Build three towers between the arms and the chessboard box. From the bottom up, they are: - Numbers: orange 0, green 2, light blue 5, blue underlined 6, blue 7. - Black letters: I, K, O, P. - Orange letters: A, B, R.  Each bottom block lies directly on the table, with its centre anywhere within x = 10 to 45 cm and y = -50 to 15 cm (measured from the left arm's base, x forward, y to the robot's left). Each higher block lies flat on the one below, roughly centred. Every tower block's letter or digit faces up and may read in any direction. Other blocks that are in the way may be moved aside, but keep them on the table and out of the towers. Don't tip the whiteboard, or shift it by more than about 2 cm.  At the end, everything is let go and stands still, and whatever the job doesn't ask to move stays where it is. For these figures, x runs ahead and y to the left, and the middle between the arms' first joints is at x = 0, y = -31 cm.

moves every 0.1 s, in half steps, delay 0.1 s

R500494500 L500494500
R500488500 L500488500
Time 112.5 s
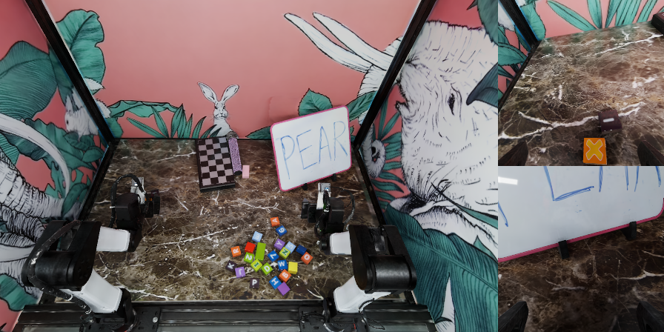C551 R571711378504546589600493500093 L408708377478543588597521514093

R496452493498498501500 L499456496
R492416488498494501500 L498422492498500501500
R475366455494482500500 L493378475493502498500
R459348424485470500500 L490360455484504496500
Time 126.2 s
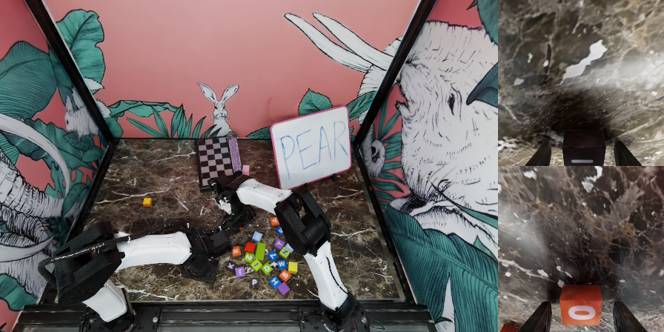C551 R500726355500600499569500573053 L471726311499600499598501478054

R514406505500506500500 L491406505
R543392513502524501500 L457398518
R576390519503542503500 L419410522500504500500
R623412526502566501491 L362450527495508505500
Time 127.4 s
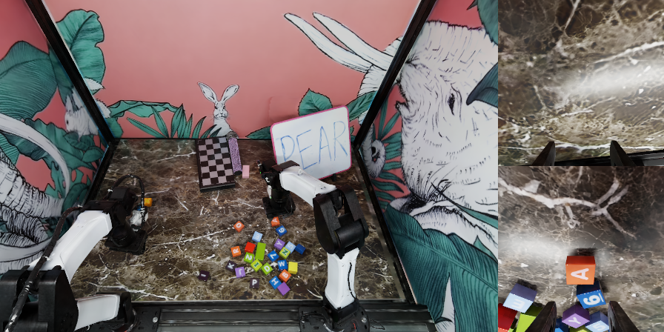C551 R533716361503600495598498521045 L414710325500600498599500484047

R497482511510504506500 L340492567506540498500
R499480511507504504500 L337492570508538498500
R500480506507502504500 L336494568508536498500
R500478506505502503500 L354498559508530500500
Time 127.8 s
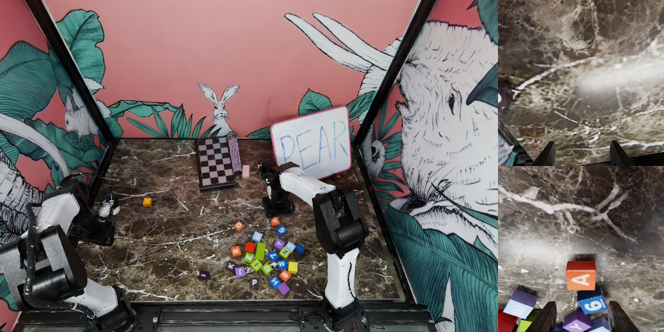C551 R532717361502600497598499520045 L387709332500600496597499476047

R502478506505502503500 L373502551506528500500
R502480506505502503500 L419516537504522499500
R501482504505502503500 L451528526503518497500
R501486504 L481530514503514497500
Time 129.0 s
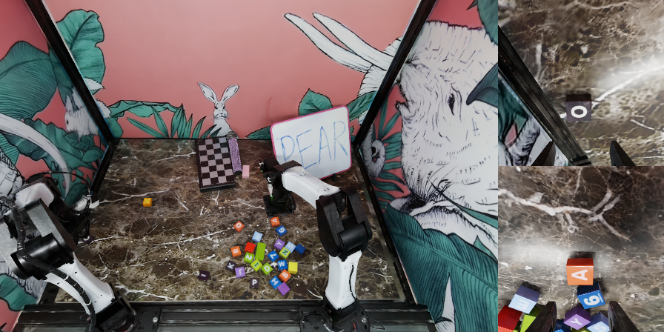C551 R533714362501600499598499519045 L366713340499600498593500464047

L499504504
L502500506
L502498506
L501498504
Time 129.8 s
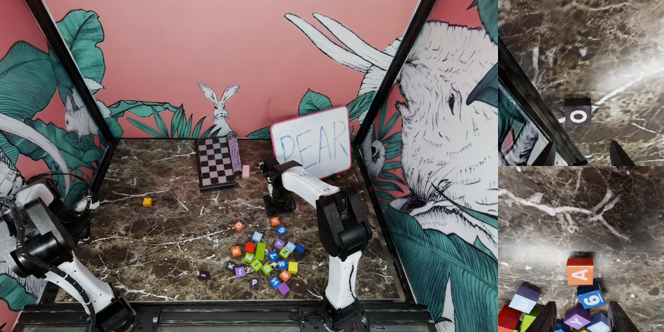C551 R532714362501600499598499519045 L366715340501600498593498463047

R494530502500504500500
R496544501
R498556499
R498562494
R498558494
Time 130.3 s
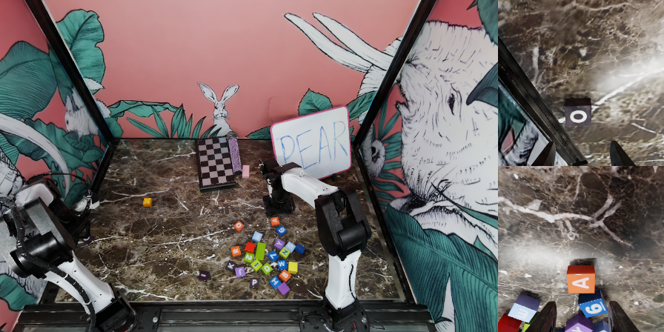C551 R532717363500600501599500517045 L366715340501600498593498463047

R497548497
R499544496
R499540496
R500538494
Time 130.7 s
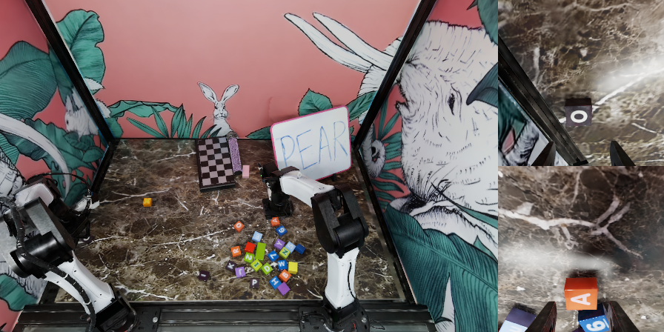C551 R532721363500600501599500517045 L366715340501600499593499463047

R500534492
R501528489
R501526489
R501524489
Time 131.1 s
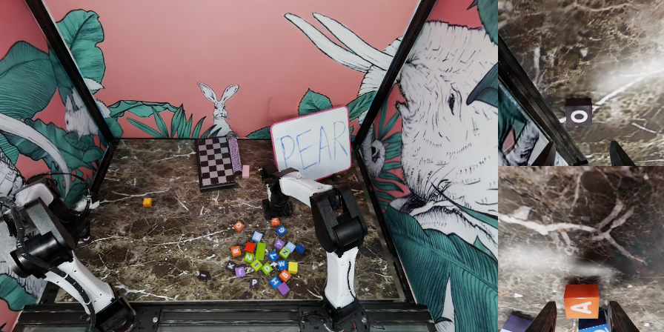C551 R532723364500600501599500517045 L366714340501600499593499463047

R501524489
R501524489
R501522489
R502512493
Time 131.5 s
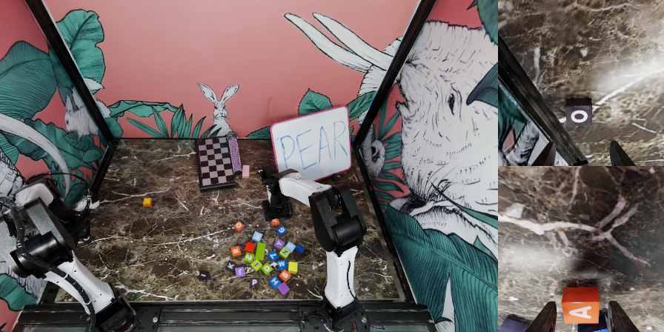C551 R532725363501600500599499517045 L366714340501600499593499463047

R499504498
hold
hold
hold
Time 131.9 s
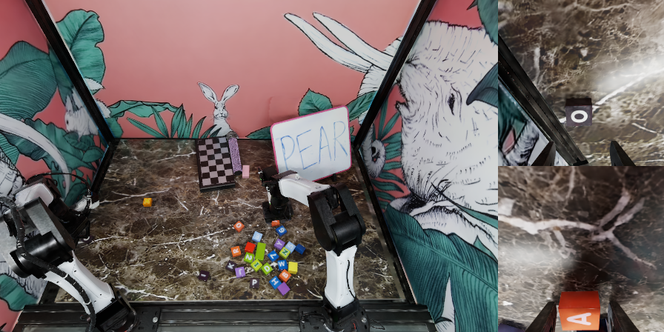C551 R532726362501600500599499517045 L366714340501600499593499463047

hold
R500498500500500500474
R500498500500500500474
R500498500500500500486
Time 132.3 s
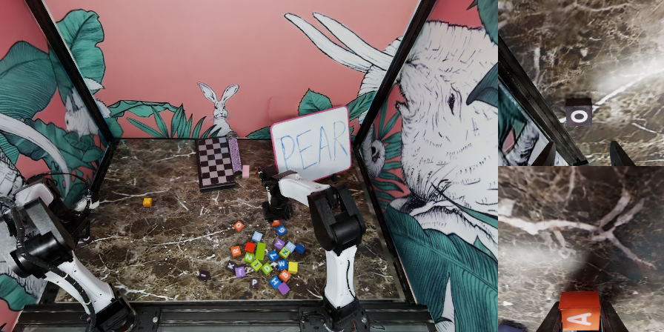C551 R532726362501600500599499517030 L366714340501600499593499463047

R500498500500500500491
R500498500500500500491
R500500500500500500491
R500488500
R500478500
R499448498
R496418501
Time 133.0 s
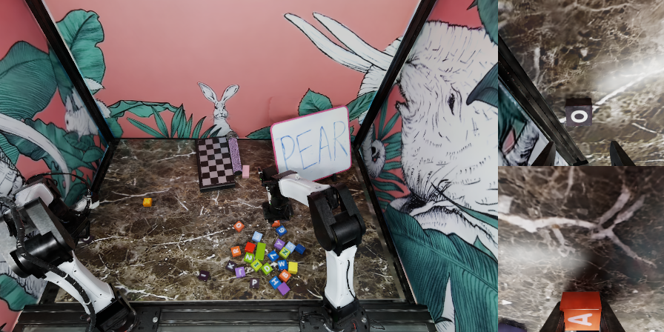C551 R533726362501600499599499517029 L366714340501600499593499463047

R474412495502494501490
R454418484505488503490
R410444452502476501490
R379466429500468500490
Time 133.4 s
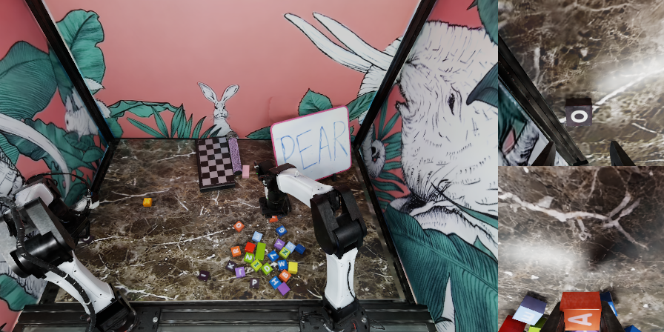C551 R528717361501600499598499521029 L366714340501600499593499463047

R349474419501462502490
R336480416502460501490
R335492419500462500490
R339500418499462498490
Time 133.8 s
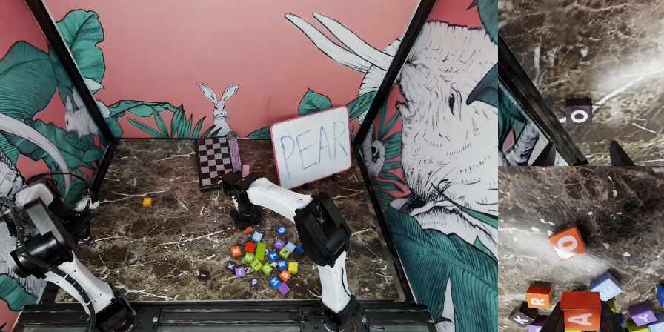C551 R502714347500600501590500544029 L366714340501600499593499463047

R362514428497468497490
R383524437499472496490
R431544461499484496490
R463560479499492496490
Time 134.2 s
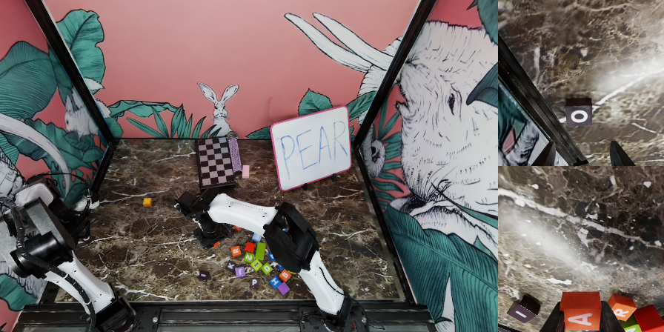C551 R477717335500600500579500562029 L366714340501600499593499463047

R489550497
R493538506
R498528507
R498526507
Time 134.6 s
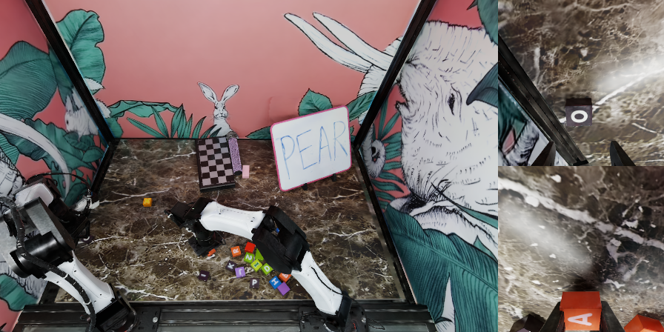C551 R475724332502600499577499563028 L366714340501600499593499463047

R500522506
R500518506
R500512506
R502510506
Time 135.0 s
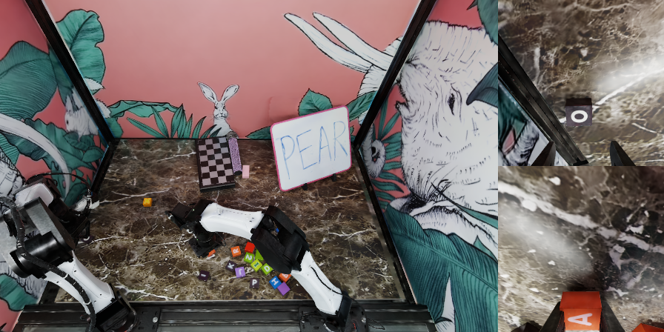C551 R474725332501600500577500563028 L366714340501600499593499463047

R502510506
R502510506
R503508503
R503506503
hold
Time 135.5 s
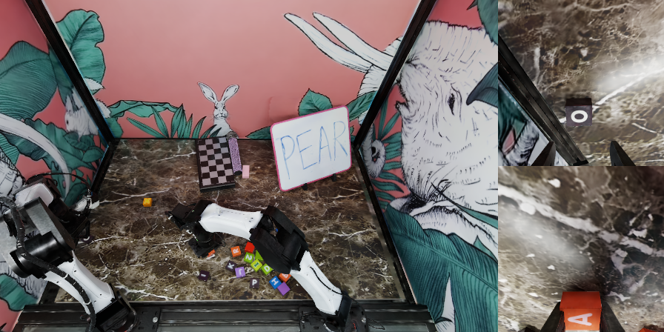C551 R474726333501600500577500563028 L366714340501600499593499463047

hold
hold
R502500501500500500526
R502500501500500500526
R501500502500500500517
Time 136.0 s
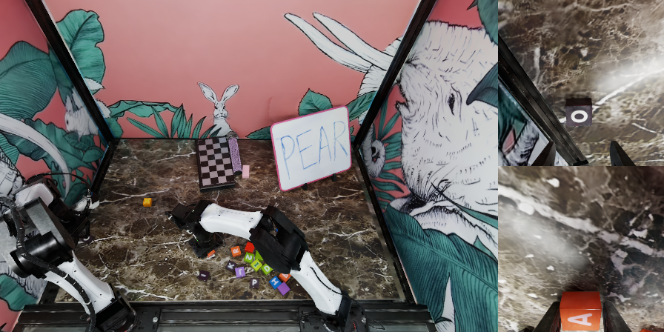C551 R474727333501600500577499563044 L366714340501600499593499463047

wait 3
R498488501
R498478501
R505440495500494500500
R512404491500490500500
R544392471501468502491
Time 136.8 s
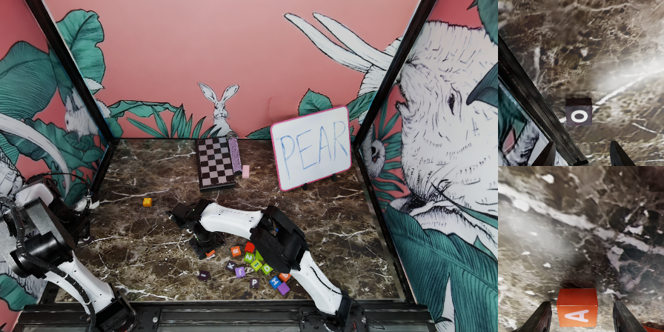C551 R475725333502600499577499563053 L366714340501600499593499463047

R574386451501448504491
R599410436501434504494
R603442430501426504500
R573486449501438504500
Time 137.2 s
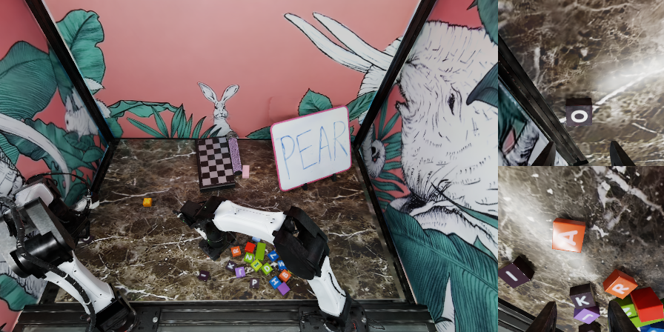C551 R485714327502600499566499575044 L366714340501600499593499463047

R539510467504452505500
R503512487505470509500
R488506495505480511500
R483490498505488511500
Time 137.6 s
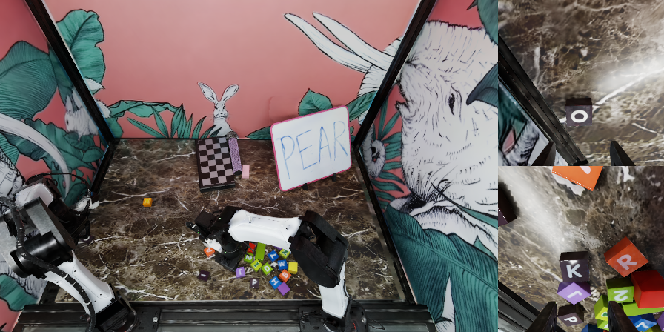C551 R497716320505600497547500588044 L366714340501600499593499463047

R485484498505490511500
R489482497504492507500
R493482496504492507500
R494482493504494505500
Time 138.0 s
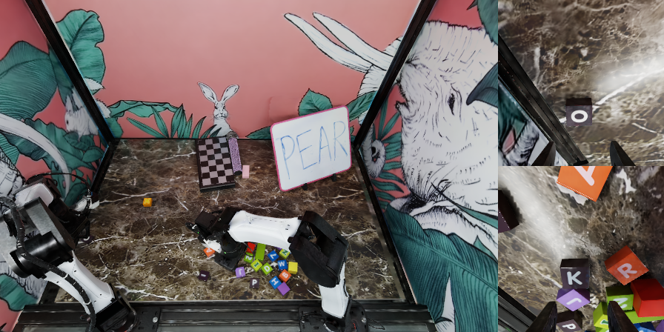C551 R496717321503600498545500589044 L366714340501600499593499463047

R494482493504494505500
R495482495504496505500
R498486499
R500494500
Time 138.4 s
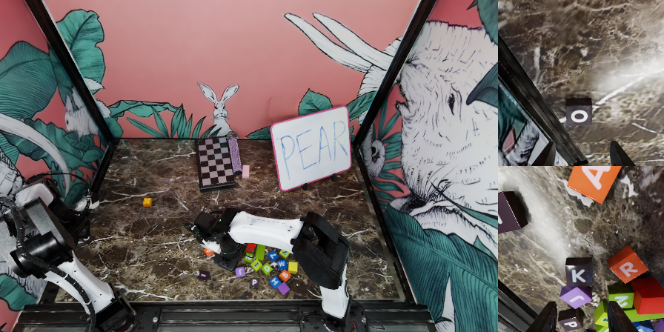C551 R495715320501600500543500590044 L366714340501600499593499463047

hold
hold
hold
hold
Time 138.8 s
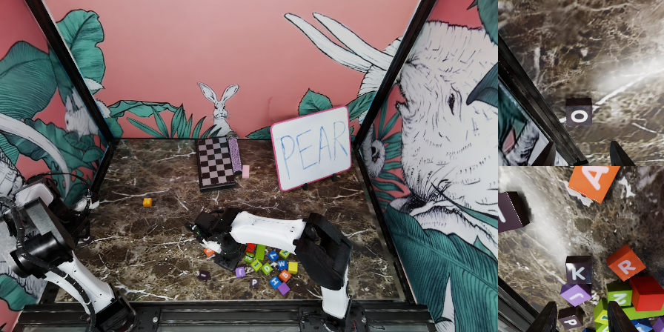C551 R495714320501600500542499591044 L366714340501600499593499463047

R495514497
R489524497498498501500
R491536496
R493544498
R497550497
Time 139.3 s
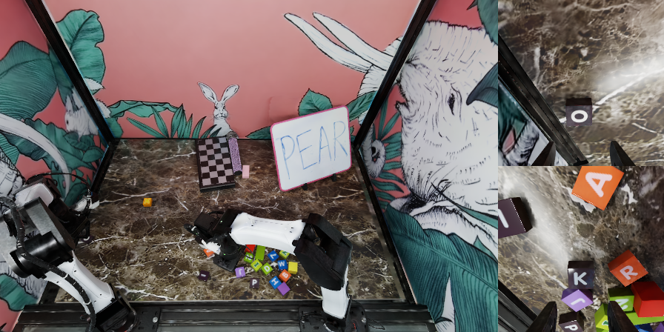C551 R494716320499600501542499591044 L366714340501600499593499463047

R499548496
R496540499
R496536499
R498534499
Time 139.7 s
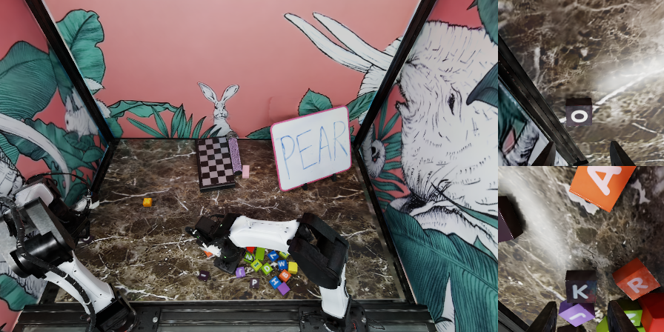C551 R494720320499600501542499591044 L366714340501600499593499463047

R499536496
R501534496
R499532496
R501528496
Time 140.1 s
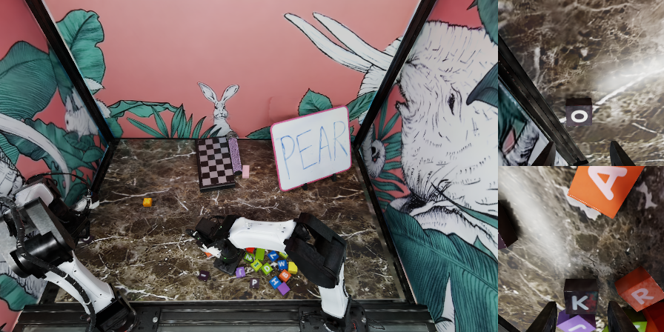C551 R493723320499600501542499591044 L366714340501600499593499463047

R501522496
R503520495
R503520495496500495500
R503520495496500495500
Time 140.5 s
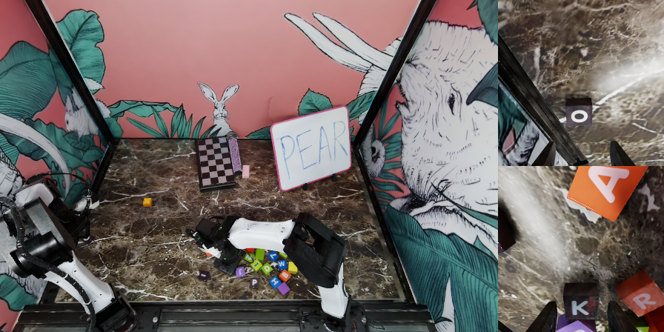C551 R493724320498600501542499591044 L366714340501600499593499463047

R503516495
R501508498
hold
hold
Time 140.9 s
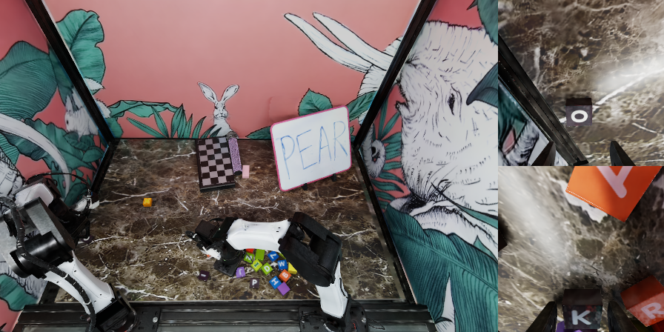C551 R494726320501600500542499591044 L366714340501600499593499463047

hold
R498500501500500500475
R500500500500500500475
R500500500500500500487
R500500500500500500491
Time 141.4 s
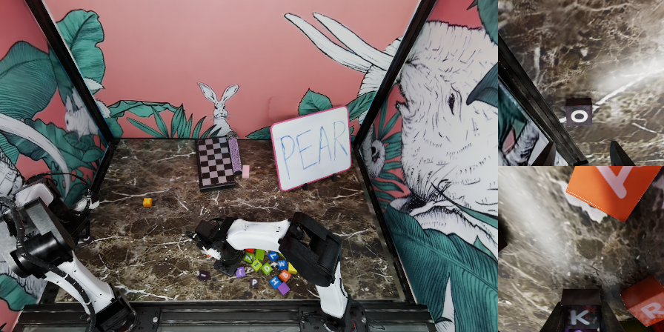C551 R494726320501600500542499591028 L366714340501600499593499463047

R500500500500500500491
R500500500500500500491
R500490500
R500478500
R493442498
R484404494500496500490
R447392481501486502490
R426396464501478502490
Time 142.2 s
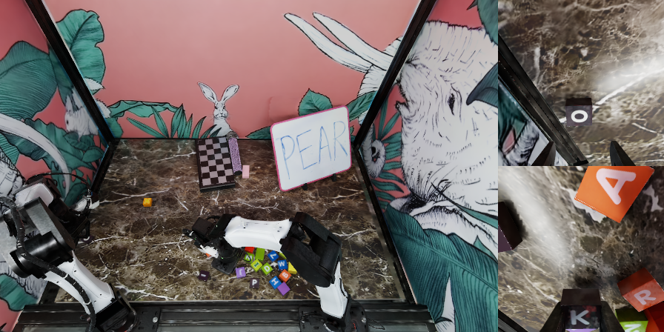C551 R491720320501600500540499592028 L366714340501600499593499463047

R416434452499474498490
R421478447497472490490
R456520460496480486490
R481532474497486488490
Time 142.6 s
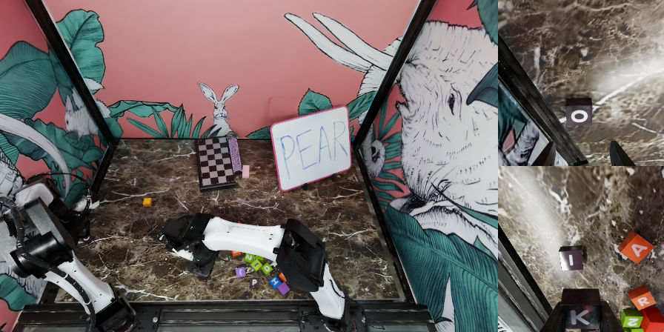C551 R474710313497600502527499596028 L366714340501600499593499463047

R502522491498494492490
R502510499
R501504504
R501502504
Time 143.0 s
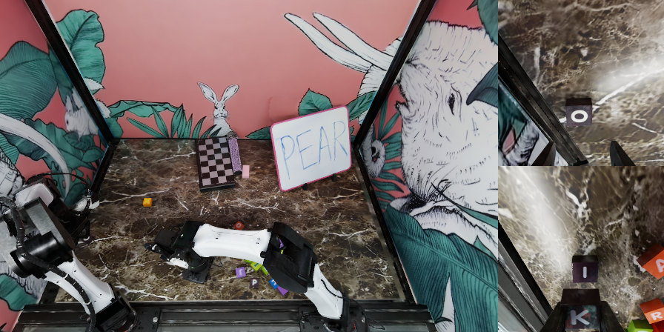C551 R473714311501600500523500597028 L366714340501600499593499463047

R501502504
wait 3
R498508507500498500490 L497514503500498500500
R494516510500496500490 L495526504500496500500
R494522508 L495538504
R496524507 L497550503
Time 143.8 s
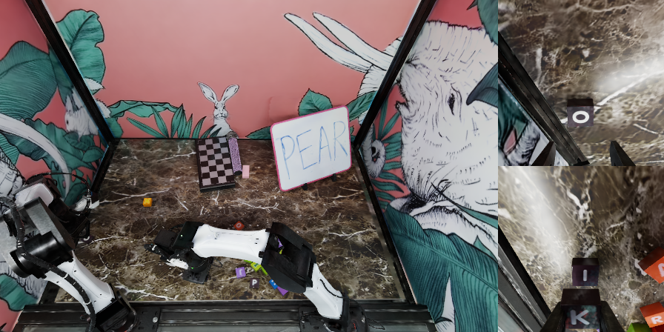C551 R472715311501600500521500598028 L366715341501600499593499463047

R498524507 L499554498
R502526506 L501552498
R502526506 L500544500
R502524506 L500538500
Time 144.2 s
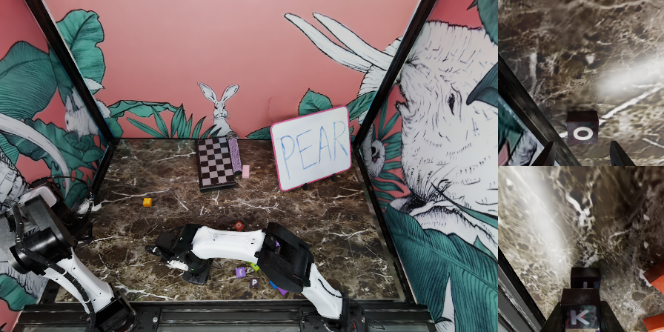C551 R472719311501600500520500598028 L365720341501600499593499464047

R500518506 L499534498
R499514504 L501532498
R501510504 L503528495
R501506504 L505524495
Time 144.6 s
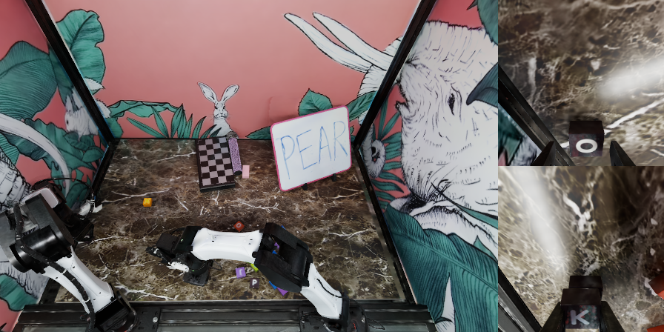C551 R472722311501600500520500598028 L365723342500600500593500464047

R503504503 L504520493
R503504503 L504518493
R503504503 L506518492
R503504503 L506518492
